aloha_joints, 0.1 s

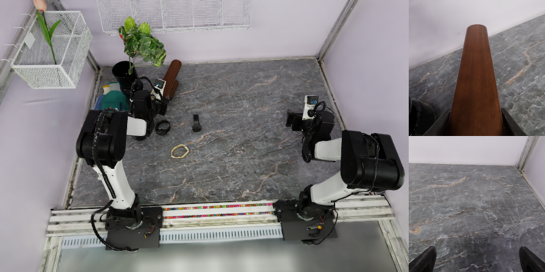R joints -11 90 19 48 -6 -5, 377 -359 78, 92 -7 -39, -6 -100 5, 91. L joints -8 112 48 41 5 18, 497 219 74, 89 -21 -40, -32 -91 -24, 50. Camera -110 40 841, 46 0 -89, -4 -100 -2
[-0.144, 1.960, 0.845, 0.711, 0.081, 0.316, 0.55, -0.188, 1.568, 0.339, 0.831, -0.105, -0.094, 1.00]

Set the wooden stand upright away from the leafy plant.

[-0.143, 1.934, 0.845, 0.708, 0.086, 0.316, 0.09, -0.188, 1.570, 0.347, 0.830, -0.108, -0.096, 1.00]
